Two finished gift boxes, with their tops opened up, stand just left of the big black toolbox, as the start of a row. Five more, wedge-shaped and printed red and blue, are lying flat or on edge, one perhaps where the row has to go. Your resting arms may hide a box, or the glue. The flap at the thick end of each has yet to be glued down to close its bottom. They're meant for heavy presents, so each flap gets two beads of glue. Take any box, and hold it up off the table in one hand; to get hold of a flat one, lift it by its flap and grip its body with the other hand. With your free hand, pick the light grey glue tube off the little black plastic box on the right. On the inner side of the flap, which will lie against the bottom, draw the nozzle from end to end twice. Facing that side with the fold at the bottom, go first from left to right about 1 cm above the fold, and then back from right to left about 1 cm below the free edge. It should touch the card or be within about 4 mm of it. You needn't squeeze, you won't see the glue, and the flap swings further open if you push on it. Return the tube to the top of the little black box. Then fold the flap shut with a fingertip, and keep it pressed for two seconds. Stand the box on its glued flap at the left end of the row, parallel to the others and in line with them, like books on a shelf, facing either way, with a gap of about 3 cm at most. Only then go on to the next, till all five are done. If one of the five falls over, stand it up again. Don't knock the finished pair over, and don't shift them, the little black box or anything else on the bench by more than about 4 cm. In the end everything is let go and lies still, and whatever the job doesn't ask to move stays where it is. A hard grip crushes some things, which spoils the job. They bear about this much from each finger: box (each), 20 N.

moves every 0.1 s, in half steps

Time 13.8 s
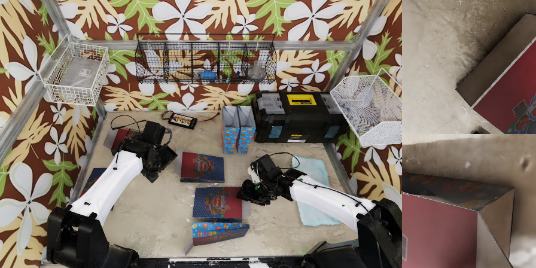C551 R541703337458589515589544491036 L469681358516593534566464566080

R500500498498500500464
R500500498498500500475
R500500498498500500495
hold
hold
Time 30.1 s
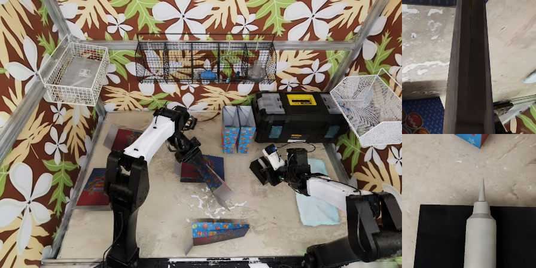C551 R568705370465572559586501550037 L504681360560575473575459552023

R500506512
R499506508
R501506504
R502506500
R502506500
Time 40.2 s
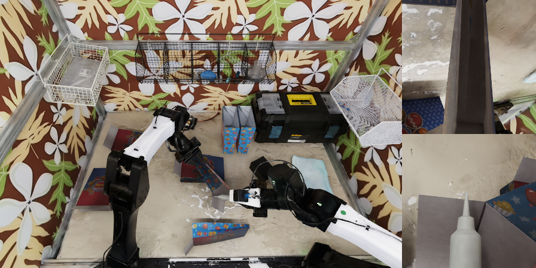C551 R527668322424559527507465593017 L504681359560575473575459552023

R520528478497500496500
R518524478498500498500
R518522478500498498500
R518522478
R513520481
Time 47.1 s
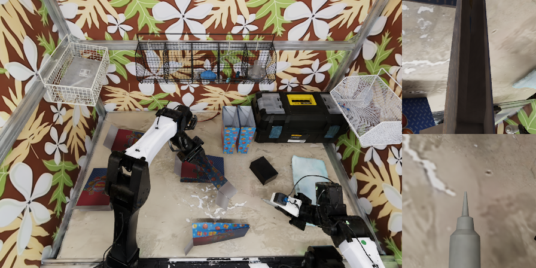C551 R570691326449571549543472586017 L507681360561575475571462559023

R545484522499500506500 L516496522505484507500
R542480529503500508500 L514494524506484509500
R545478537501504508500 L514496524506484509500
R527480526503500508500 L510496521507488507500
R524478534505500507500 L512496522507488507500
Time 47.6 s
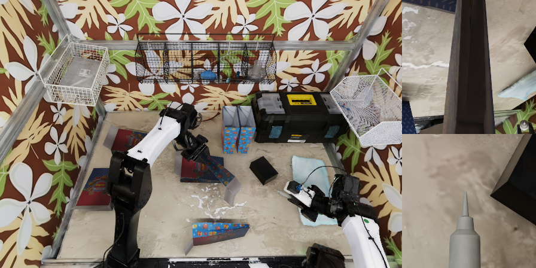C551 R581692333453572551551476582017 L510680362561577479568464564023

R530476545505504507500 L512496522508488509500
R545474561503512508500 L514496524508486509500
R533474549505508507500 L510496521507488507500
R526478554503510508500 L510500523505488507500
R523478563502514510500 L510498525506486509500
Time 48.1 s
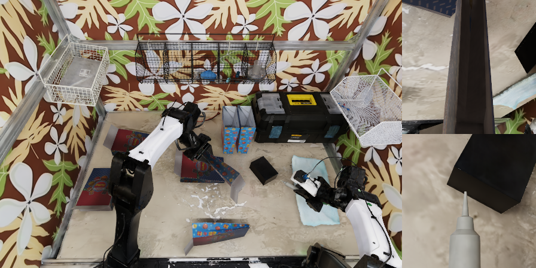C551 R589691342456572553558478578017 L512679364560578482564466569023

R533478581500520512500 L515498526506486509500
R525482562500516510500 L512504522506488509500
R510486565499520508500 L512508522504488509500
R497492572496524511500 L513510526504486509500
R491496583492528514500 L515510528504484509500
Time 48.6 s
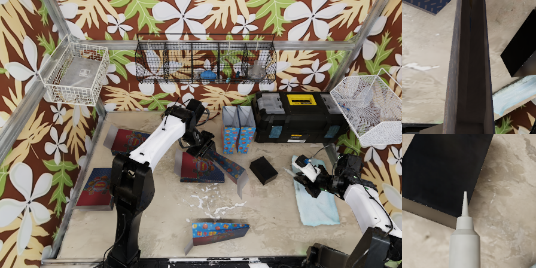C551 R592692355458572556568484572017 L515676365559580487560467573023

R476500582492530514500 L517514529504484511500
R459502576494532513500 L517518529502484512500
R448502570495530515500 L518518531502484512500
R442506561495530515500 L518522531502482512500
R438510552495530515500 L517524529500482512500
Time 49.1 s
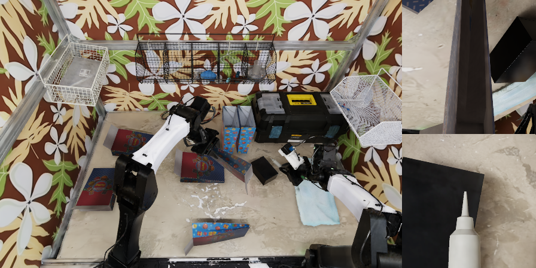C551 R581695366460572557578493563017 L519675367557582492555469578023

R437508544496526513500 L515524530500482512500
R455506532498522511500 L513522528502486510500
R468516524497520509500 L511522528502486510500
R475522519497516507500 L513522528502486512500
R476528512497512505500 L515522530502486512500
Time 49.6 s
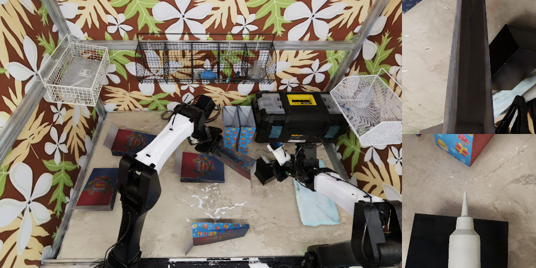C551 R571698371462571559583499555017 L522674369556583496550471581023

R479524510497508505500 L512524524502488510500
R489522508500506502500 L508526521500488510500
R495518507 L506526521500488510500
R497522505 L506526523500488510500
R496522503 L508526521500490510500
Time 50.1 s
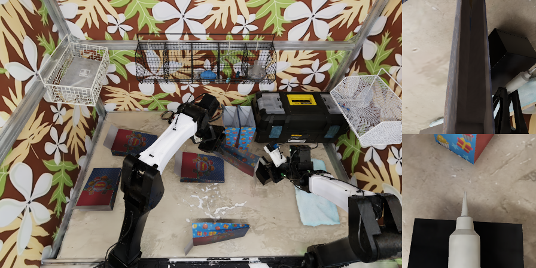C551 R569702372463571560585500552017 L524674371554584499546472584023

R496522503 L507526519500490512500
R496520503 L507526519500490512500
R496514503 L503526518500492510500
R496508503 L501528516500494510500
R496506501 L497528515499496508500
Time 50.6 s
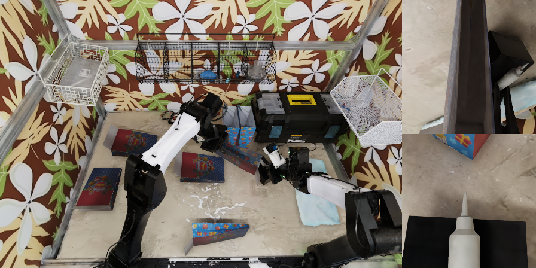C551 R569704372463571561585499552017 L525673372553585500544473586023

R496506501 L497528515501496508500
R498506498 L498528513501496508500
R500506498 L499528514501496508500
L498526513501498506500
L500522510
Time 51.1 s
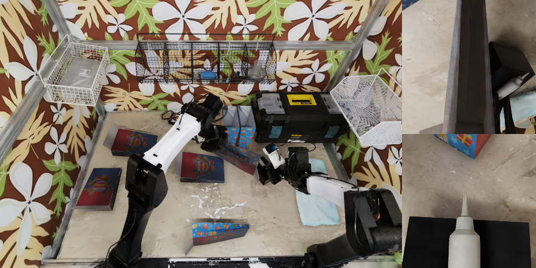C551 R569705372463571560585500553017 L525676373550586501543474586023

L501510506
hold
hold
hold
hold
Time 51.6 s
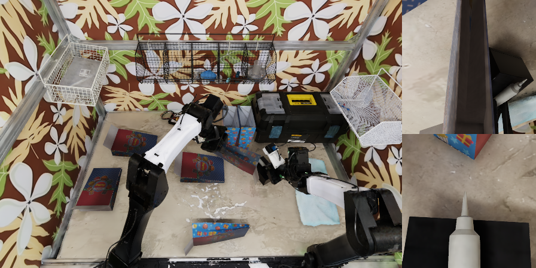C551 R569705372463571560585499553017 L525677374550587501543474586023

hold
hold
hold
R500500500498500500536
R500500500498500500536
R500500500498500500519
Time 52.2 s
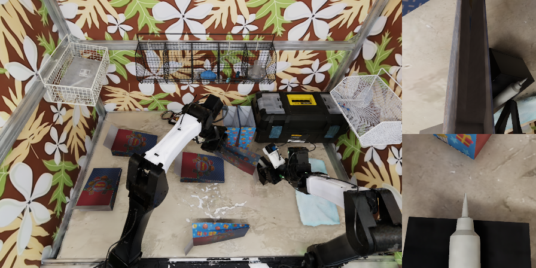C551 R569705372463571560585500553052 L525677374550587501543474586023

hold
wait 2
R503474493
R504448491
R515422471505504495500
R523402457516506489500
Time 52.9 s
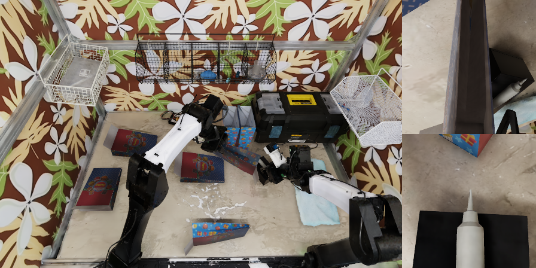C551 R570699370464571560585499552052 L525677374550587501543474586023

R530402430527512481500
R538422406530518472500
R528456393524518473500
R521470403520518476500
R520480417518520478500
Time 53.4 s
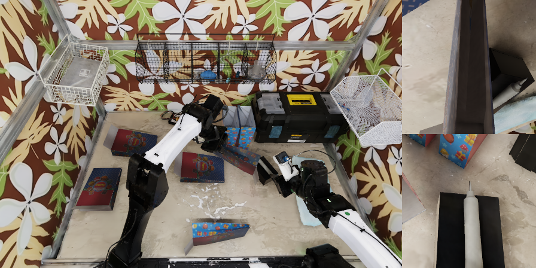C551 R571682352475560576587479545052 L525677374550587501543474586023

R510488421517520483500
R500492423518522485500
R506498442512522490500
R504500453513522494500
R501502459513524496500
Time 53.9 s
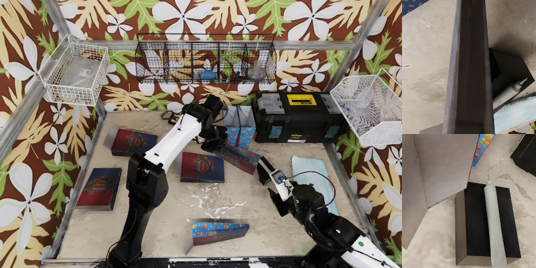C551 R565679338479553582585469542052 L525677374550587501543474586023

R474502456514516501500
R461498464518514507500
R476496482516518509500
R467496498515514514500
R451488509514510520500
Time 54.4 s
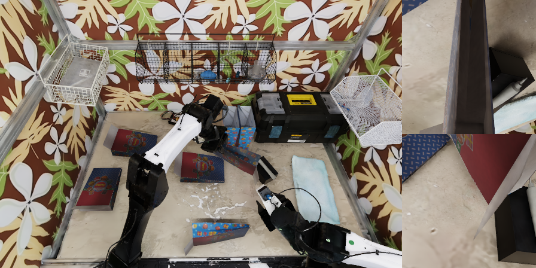C551 R554682329476551583583466544052 L525677374550587501543474586023

R429484513513502526500
R422482530511496527500
R426474552512496530500
R442470549511496527500
R467464553510494523500
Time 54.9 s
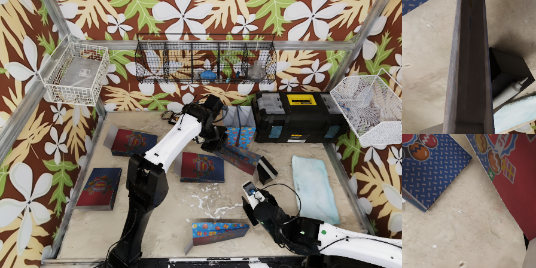C551 R543686335473549583584470545052 L525677374550587501543474586023

R486456555512494520500
R513454552511496516500
R525458538510492512500
R532458533510490510500
R532460533510492508500
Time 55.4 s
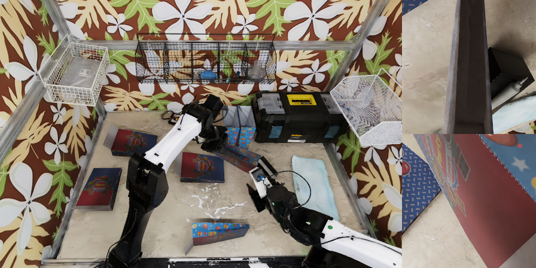C551 R550681345472545584587475542052 L525677374550587501543474587023

R518474521507490503500
R502480522504488501500
R494476525507490503500
R493472532507492505500
R490462532509494506500
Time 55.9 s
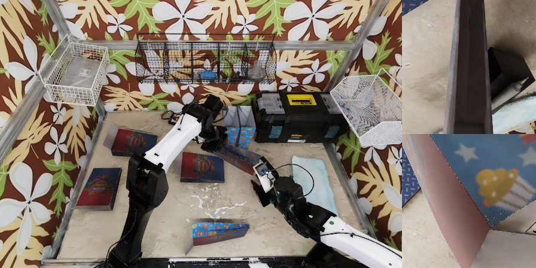C551 R554683349472550582586475545052 L525677374550587501543474587023

R483456529514494510500
R481458528514496510500
R482466526514496510500
R485466527514498508500
R485464529516498509500
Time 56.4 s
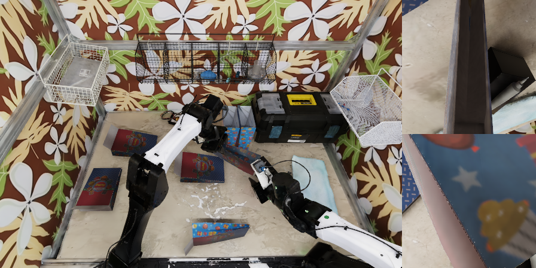C551 R552684352470550581585475547052 L525677374550587501543474586023

R486460525516498509500
R487456521516500509500
R491456516516500509500
R490456514516500509500
R492458514514500510500
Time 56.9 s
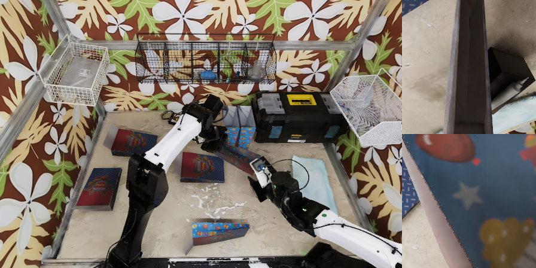C551 R551684353469549582585475547052 L525677374550587501543474586023

R492460514514498508500
R494464511511498506500
R494470509509500506500
R497480505507500503500
R500492502
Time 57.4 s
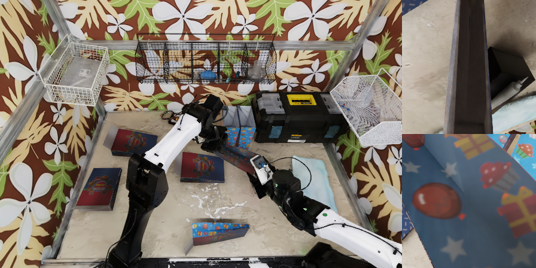C551 R550679355468543584586475546052 L525677374550587501543474586023

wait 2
R502504498
R502504498
R502504498
R502504498
R502506498
R502506498
R502506498
R502506498
R500506498
R502506498
R502506498
R502504498
R500504498
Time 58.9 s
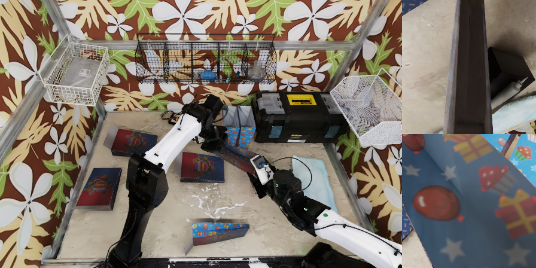C551 R550679355468543584585475546052 L525677374550587501543474586023

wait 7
R498502502
R497502505
R497502505
R497502505
R497500505
R497498505
R497498505
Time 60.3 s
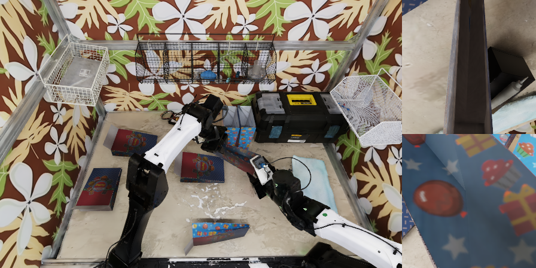C551 R550680355468544584585475546052 L525677374550587501543474586023

R499496504
R499494504
R499492504
R499492504
R499492504
R498492502
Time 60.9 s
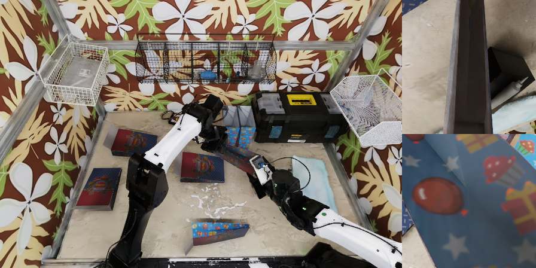C551 R550680355468544584585475546052 L525677374550587501543474586023

R498492502
R498494502
R498496500
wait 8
R496500503
R494500503
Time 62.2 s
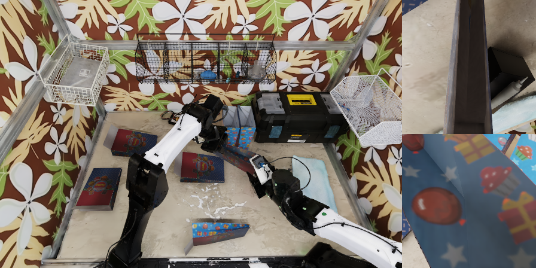C551 R550679355468543584585475545052 L525677374550587501543474586023

R494500503
R494498503
R496498503
R496498503
R496498501
R496498501
R496498501
R496496501
R496496501
R496498501
